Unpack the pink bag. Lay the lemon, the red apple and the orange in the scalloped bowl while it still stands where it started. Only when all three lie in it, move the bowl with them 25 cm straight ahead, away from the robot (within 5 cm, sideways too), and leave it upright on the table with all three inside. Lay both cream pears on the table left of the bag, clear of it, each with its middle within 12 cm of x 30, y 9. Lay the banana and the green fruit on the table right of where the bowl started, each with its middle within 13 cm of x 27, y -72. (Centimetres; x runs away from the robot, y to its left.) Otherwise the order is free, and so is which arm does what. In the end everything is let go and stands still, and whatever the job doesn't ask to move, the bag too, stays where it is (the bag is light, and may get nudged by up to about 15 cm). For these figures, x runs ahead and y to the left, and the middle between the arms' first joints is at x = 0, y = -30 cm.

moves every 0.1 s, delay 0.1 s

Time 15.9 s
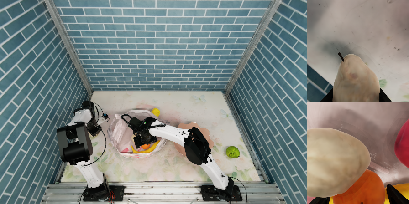C549 R485714347492599510592504538085 L403712365481598507578519440054

R502506499499499500494 L500508506501500500526
R503505498499499499494 L501507503500500500526
R503504498499499499488 L502507501499500499517
R502502499500500500488 L502507500
R501501499500500500488 L503493499
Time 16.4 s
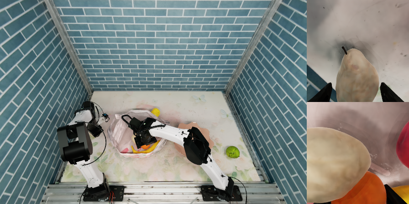C549 R486716347492599510592504538073 L402714367480598509578521442079

R501500500500500500488 L505477498
R500485500500500501488 L511451497498502499500
R501473499500500501488 L518429497498504499500
R509451497500500501488 L536417493497508498500
R515431497501500502494 L553417485495512496500
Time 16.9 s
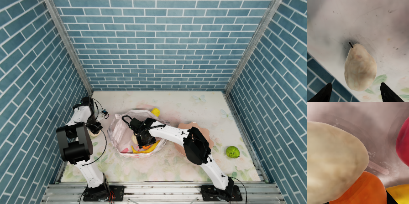C549 R487715346494599509592502538058 L404703368481598508578520440079

R534421498501500502494 L571433476492515494507
R550414499502499503494 L581449469489517493507
R571428505501500502504 L588469467488517492508
R584448507 L591480468489517491505
R589474508 L588498470490516491507
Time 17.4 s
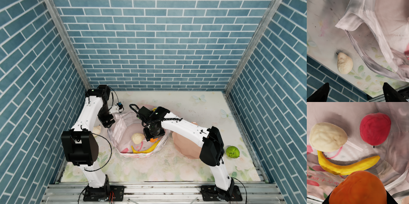C549 R501691347491599511593504537058 L432682366486599506562513423089

R586488508498497499500 L585511473492515491500
R581496509499496501500 L578527477493513491500
R576497512501495503500 L572542480493512491500
R560500512503494504500 L558542488496508492500
R547504511503493504500 L548539494498505493500
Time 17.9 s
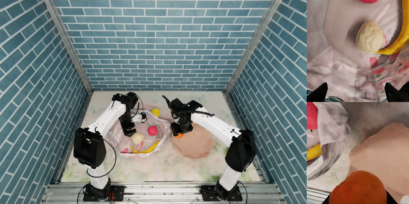C549 R538689352496600507594502533058 L463690356494600498543501410093

R523503507503493504500 L530523499500502495500
R506499503503494504500 L518510501500500496500
R497494502503495504500 L510502501500500497500
R496492500503497504500 L506500498
R497492499502498503500 L505500496
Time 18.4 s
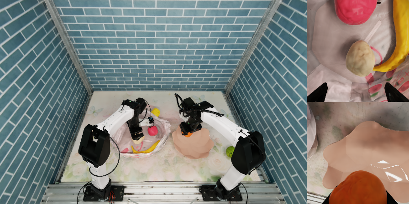C549 R548692355494600507593502537058 L472698356497600499541500409093

R497492498502499503500 L504500496
R498493498501499503500 L504500496
R499495499 L503500497
R499498499 L502500498
L502499499
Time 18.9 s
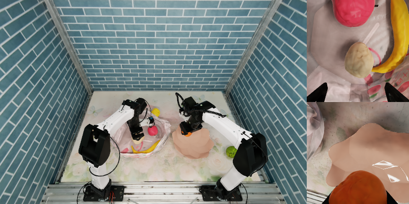C549 R547690354491599509592505538058 L473698356499600498541498409093

hold
hold
hold
hold
L502511500
L505524499
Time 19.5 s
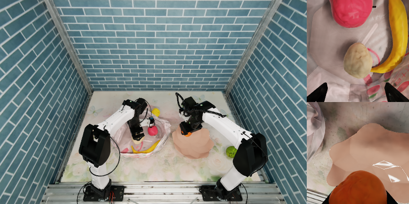C549 R547690354491599509592505539058 L473698355499600497540498408093

R508510504 L505538499
R516520508 L504546499
R521537510500500499500 L503541503
R522549512500500499500 L503533506503499498500
R511547511 L504519507504499498500
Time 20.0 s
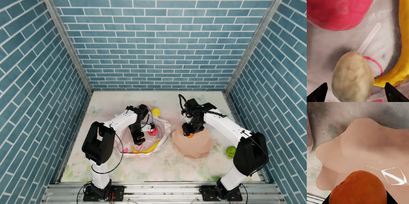C549 R552696355492599507593505537058 L474711354498600494540496408093

R503543512503499500500 L503510505503499498500
R497536511503499501500 L502505503
R497532510 L500505500
R498522508 L499504499501499500494
R499514506 L499504498500499500494
